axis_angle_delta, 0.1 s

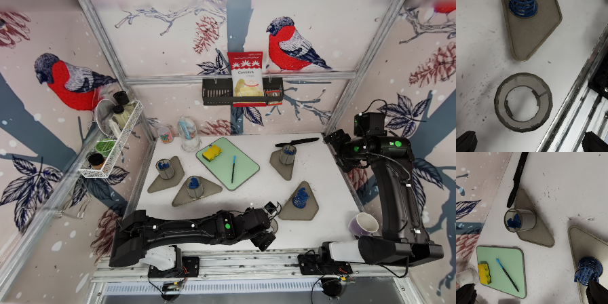R 317 -322 338, 61 2 -79, -69 -48 -55, 88. L 106 -56 146, 30 -59 -75, -83 -55 11, 88. Camera -131 70 880, 65 1 -76, -1 -100 -2

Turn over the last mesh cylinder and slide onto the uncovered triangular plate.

right position: 0.0 0.0 0.0; rotation: 0.14 0.96 -0.23 0.1; gripper: 8.9
left position: -0.4 1.3 -3.2; rotation: 0.20 -0.97 -0.17 6.8; gripper: 8.8
